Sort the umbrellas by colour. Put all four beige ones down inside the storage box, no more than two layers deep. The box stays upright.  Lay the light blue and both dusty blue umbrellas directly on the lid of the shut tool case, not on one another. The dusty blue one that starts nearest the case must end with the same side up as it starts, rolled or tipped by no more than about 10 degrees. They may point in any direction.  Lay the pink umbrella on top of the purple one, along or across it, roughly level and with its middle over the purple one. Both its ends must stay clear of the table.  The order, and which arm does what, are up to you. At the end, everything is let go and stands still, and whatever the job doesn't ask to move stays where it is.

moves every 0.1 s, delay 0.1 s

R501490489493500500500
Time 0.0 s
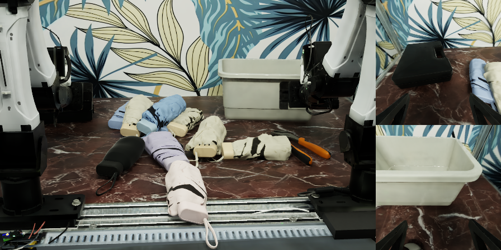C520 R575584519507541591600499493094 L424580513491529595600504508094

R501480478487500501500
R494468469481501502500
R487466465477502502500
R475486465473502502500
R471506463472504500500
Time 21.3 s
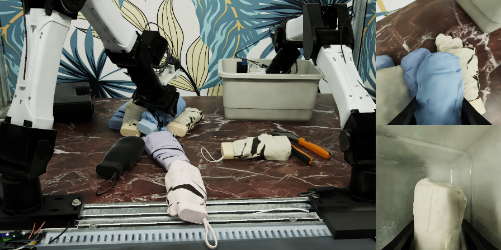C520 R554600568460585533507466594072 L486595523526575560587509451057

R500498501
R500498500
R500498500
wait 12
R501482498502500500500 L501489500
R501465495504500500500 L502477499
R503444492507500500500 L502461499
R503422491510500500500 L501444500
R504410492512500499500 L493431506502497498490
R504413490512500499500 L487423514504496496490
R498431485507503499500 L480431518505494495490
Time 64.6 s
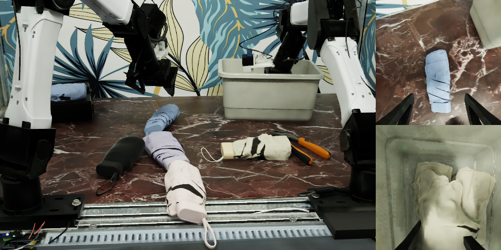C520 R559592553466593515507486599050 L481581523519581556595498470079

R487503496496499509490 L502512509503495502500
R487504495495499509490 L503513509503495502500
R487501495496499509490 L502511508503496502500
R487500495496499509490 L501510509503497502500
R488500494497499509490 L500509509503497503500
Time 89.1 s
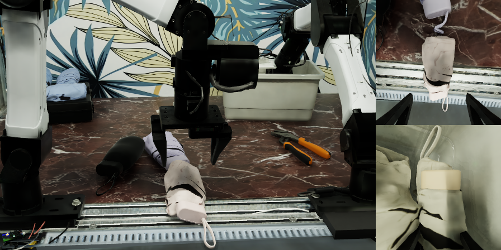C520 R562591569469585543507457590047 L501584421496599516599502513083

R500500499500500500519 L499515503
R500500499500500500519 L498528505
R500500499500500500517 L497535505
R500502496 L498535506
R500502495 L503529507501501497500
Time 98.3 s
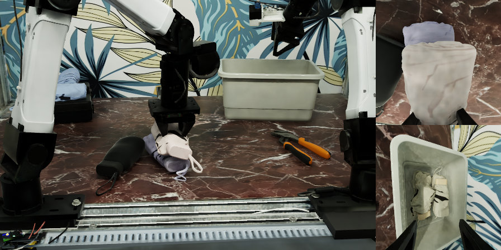C520 R560554545469582548507451587065 L492596470495599513597502525034

R500505501
hold
hold
hold
hold
L500499500500500500537
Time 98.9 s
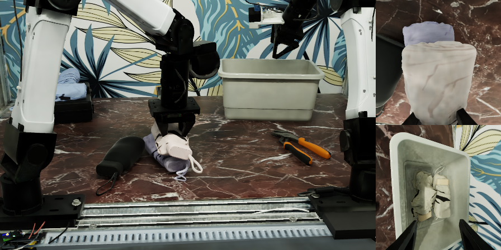C520 R560556545469583547507452588065 L492596470495599513597502525034

L500499500501500500537
L501499500501500500530
hold
hold
hold
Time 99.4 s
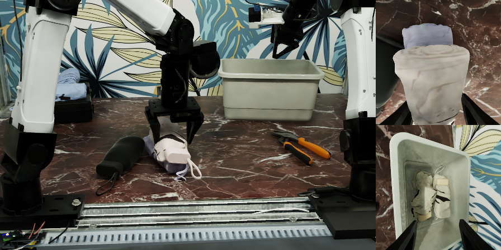C520 R560556545469583547507452588065 L492596470495599514597501526070

hold
L500485499
L500470497
L502451492
L502438487
L502435475
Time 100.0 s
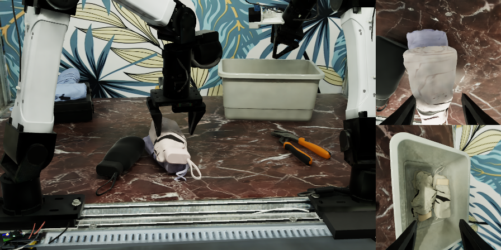C520 R560556545469583547507452588065 L494588471496599515597500525070

L499438465
L493461469497499504500
L489480479496498504500
L487494489497498504500
L490497494498498503500
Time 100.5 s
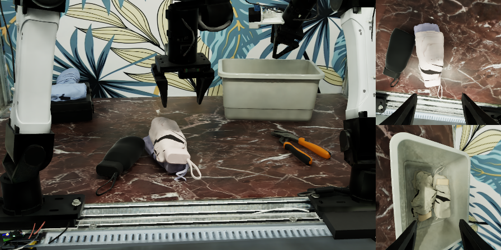C520 R560556545469583547507452588065 L497570463497599516597499523070

L494497496
L495496497
L496496498
L498496499
L500497500
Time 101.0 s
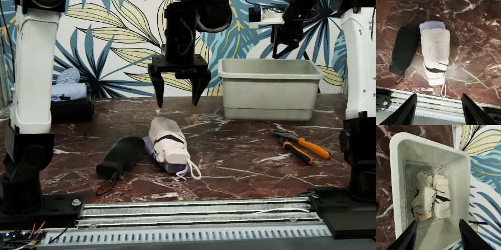C520 R560556545469583547507452588065 L495570462494599514597502525070

L500497500
L501498500
hold
hold
hold
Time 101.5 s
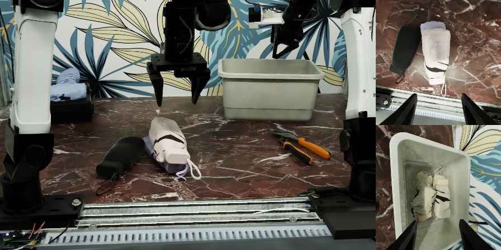C520 R560556545469583547507452588065 L495569462495599514597502525070

hold
hold
hold
hold
hold
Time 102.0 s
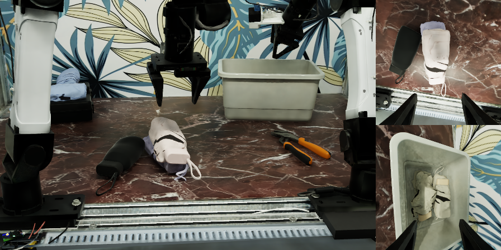C520 R560556545469583547507452588065 L495569462495599514597501525070

hold
hold
hold
hold
hold
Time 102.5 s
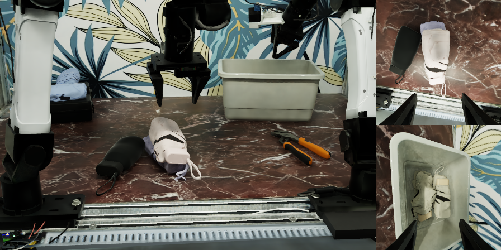C520 R560556545469583547507452588065 L495569462495599514597501525070

done
